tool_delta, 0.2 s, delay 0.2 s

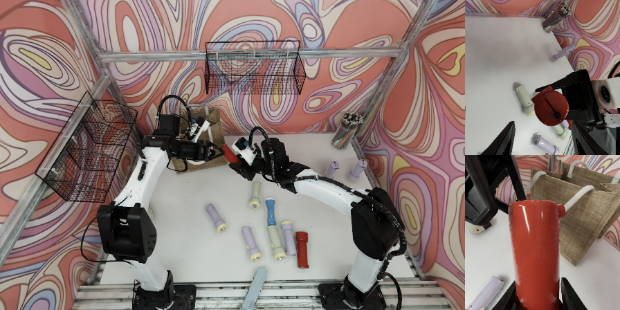R -6 662 498, -80 40 45, 49 0 87, 43. L -72 607 500, 82 49 29, 57 -65 -50, 61. Camera 882, -2 78 63, 100 2 0

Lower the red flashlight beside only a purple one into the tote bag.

R500500500500500500457 L498508534501500500501
